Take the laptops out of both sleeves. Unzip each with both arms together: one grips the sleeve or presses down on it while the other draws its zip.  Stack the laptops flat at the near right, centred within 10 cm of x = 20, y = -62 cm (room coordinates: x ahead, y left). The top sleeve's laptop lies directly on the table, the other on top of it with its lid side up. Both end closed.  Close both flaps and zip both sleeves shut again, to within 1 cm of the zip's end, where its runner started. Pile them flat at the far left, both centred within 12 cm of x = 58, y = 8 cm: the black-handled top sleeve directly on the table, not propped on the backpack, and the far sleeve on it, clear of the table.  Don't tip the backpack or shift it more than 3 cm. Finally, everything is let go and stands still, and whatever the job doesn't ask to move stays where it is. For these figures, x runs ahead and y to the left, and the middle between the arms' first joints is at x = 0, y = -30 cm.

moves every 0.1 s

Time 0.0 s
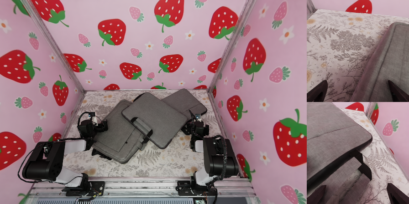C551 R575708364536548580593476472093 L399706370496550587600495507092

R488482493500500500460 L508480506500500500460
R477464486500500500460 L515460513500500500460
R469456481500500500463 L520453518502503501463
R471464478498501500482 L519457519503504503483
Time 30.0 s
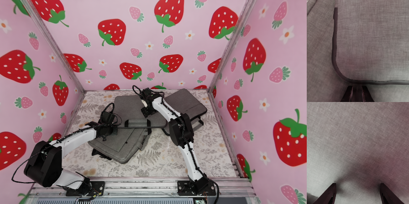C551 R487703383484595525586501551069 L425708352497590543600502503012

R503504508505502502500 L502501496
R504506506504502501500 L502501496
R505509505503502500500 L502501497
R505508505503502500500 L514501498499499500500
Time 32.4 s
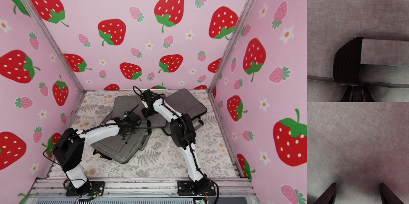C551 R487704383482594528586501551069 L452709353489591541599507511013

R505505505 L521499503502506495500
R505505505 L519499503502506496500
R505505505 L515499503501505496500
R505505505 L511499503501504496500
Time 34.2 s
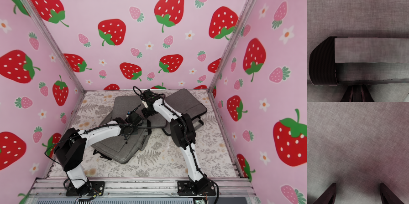C551 R487704383482594528586502551062 L457709353495591541600503504012

R506477493496500497466
R507471492495500496482
R511470482495499495500 L498501500
R513468474495499495500 L496503499
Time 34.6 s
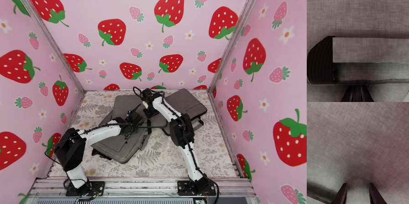C551 R490703377489598516586502551036 L458708354496591542600502504012

R514465469495499496500 L496503498
R518464465496500496500 L495503493
R517463463498500498500 L494503487
R514462467502499500500 L493502483
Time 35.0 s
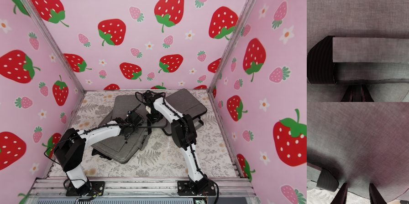C551 R499703362500600498586501552036 L458708354497590544600501504012

R505461483507499503500 L493502482
R495462501512500506500 L491502474497498502490
R488463515515500508500 L489501466496498503490
R487464519516500509500 L488501460495498503490
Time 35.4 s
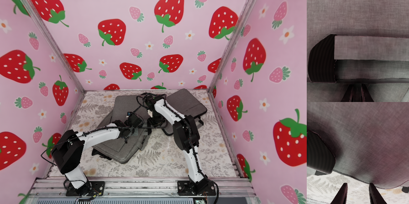C551 R502703355504600492585501552036 L458708352497588548600501505012

R486464520516501509500 L487502458493498502490
R486464520516501509500 L486502461493497502490
R486464520516501509500 L486502469493497502490
R486465520516500509500 L485502471492496502490
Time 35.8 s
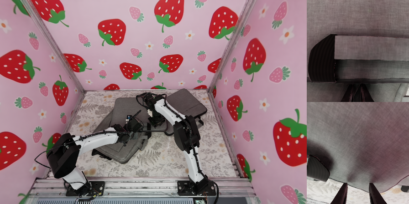C551 R502700356502600496585500553036 L458708347497587549600501504012

R488470519514500508500 L485502471492496502490
R491479515510501506500 L485502469492496503490
R495491509505501503500 L485501468493496502490
R498501503 L485501469493496502490
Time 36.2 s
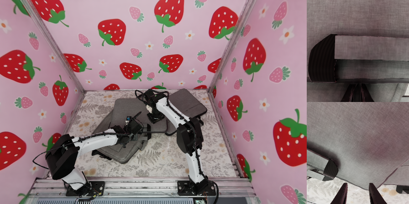C551 R499693360496600506585500552036 L458708344497587549600501504012

R500503501 L484501471493496502490
R500504500 L485501475493496502490
R500503499 L485501477493496502490
R500503499 L485501478493496502490
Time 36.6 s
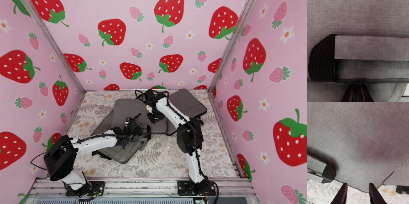C551 R499693360496600507585500552036 L458708343497587549600501504012

R500503499 L485501479493496502490
R500503499 L485500479493496502490
R501503499 L485500479493496502490
R500503499 L486501481493496502490
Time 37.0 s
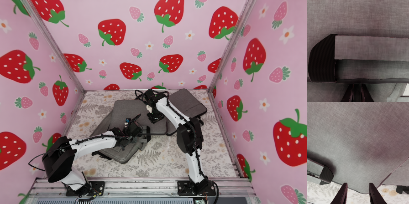C551 R499693360496600507585500552036 L457708340497588548600501504012

R500503499 L488501486493496502490
R500503499 L490502491495497502490
R500503500 L492501495497498502490
R500503500 L494501497498499502490
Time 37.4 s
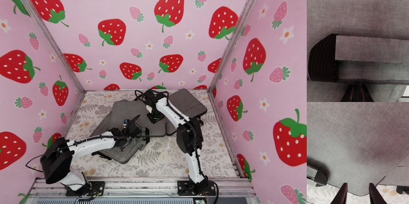C551 R499693360496600506585500552036 L455708337496590544600501507012

L495501498
L497501499
L498501500
L498501500
L498500500
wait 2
R489499491502502501500 L490488499500501502540
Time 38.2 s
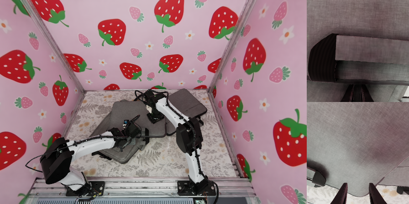C551 R499694360496600506585500552036 L455708337495590543600501507012

R477500483503505501500 L482476498500501502540
R469500476504506502500 L477467499501501501540
R479497482504506502500 L473468512499506499520
R493492492504505502500 L470475521494511499514
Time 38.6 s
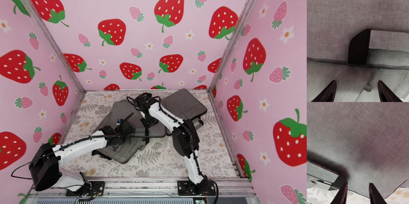C551 R489697353497600506586499551036 L445701334493593536600504508067

R503489501504505502500 L479484523495512500505
R494489494505507503500 L486488529494516500500
R482491485507509503500 L489490534493519499500
R476491480507510503500 L488491541493518499500
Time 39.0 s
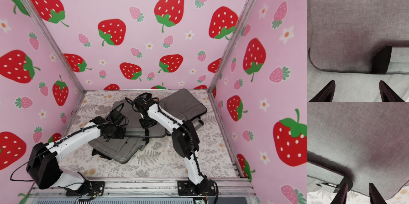C551 R486696351497599510589498546036 L436697340496597525600504501069

R469491477508510504500 L487496546493518500500
R469492480509512504500 L491499546492519500500
R472493483509514504500 L491499550492519500500
R483492490508512504500 L495500538496516499500
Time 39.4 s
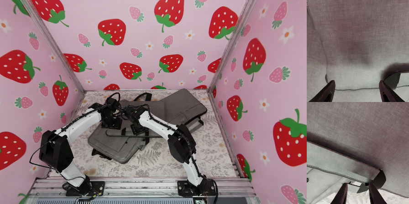C551 R474696343496599516592497540036 L431696353499599514599502490069

R483494492508513504500 L495501538497515500500
R480496492509514504500 L495501540496515500500
R475497489510515504500 L494501553495514500500
R480498491508512503500 L494504542497511500500
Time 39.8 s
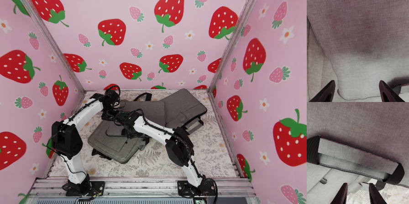C551 R468696339495597523595498531036 L430695363501600508598501481069

R478503494509515503500 L496514523499509501500
R476507498511519504500 L499520508500507501500
R481506501510516503500 L501518510503506500500
R482507501512517504500 L501519514504505500500
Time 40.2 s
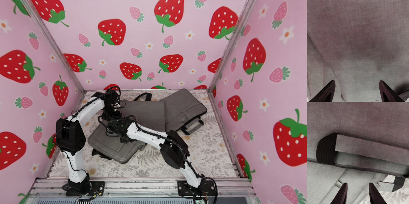C551 R460699334497595531598497518036 L428699364500600501597500477069

R485506503513519505500 L502518518506504499500
R489510509513518505500 L502518518507504499500
R494514510510514503500 L501517516507504499500
R499515511507510502500 L501514517507504500500
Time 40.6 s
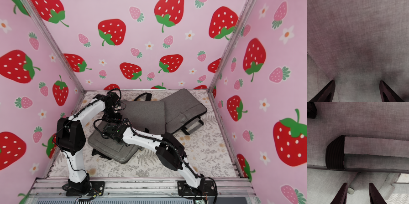C551 R455701334497592540600501504036 L428703363500600500597500476069

R504515511505507500500 L502509518508503499500
R505515509504505499500 L502506519508503499500
R505515508503503499500 L501507518508503499500
R506515508502502499500 L501507518508503499500
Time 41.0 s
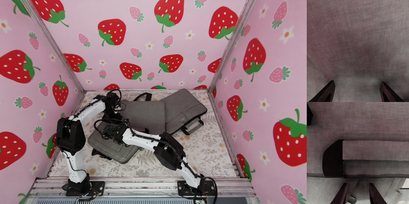C551 R454704336497591542600502501036 L428703362500600500597500476070

R507515508502502498500 L501508517508503499500
R506514508502502498500 L501508517507503500500
R506512506502501498500 L501508517507503500500
R507510506502501498500 L501508517506503500500
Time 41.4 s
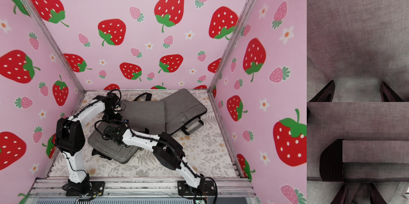C551 R454706336497591542600503501036 L428703362500600501597500476070

R508508505502501497500 L501508517506503500500
R508506505502501498500 L501508517506503500500
R508506505501501497500 L501508517506503500500
R508506505501501497500 L501508517506503500500
